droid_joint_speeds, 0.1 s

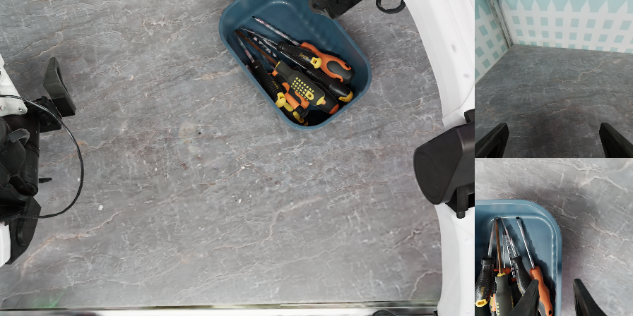R joints 15 145 144 -76 -11 -21, 512 -136 97, 16 24 -96, 60 -80 -10, 36. L joints -5 89 22 47 -14 -3, 393 315 103, 92 18 -34, 18 -98 -3, 94. Camera 159 -1 777, 16 0 -99, -1 -100 0

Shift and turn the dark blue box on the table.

[0.01, -0.10, -0.51, 0.37, 0.02, 0.02, 0.62, 0.00, 0.00, 0.00, 0.00, 0.00, 0.00, 0.00]
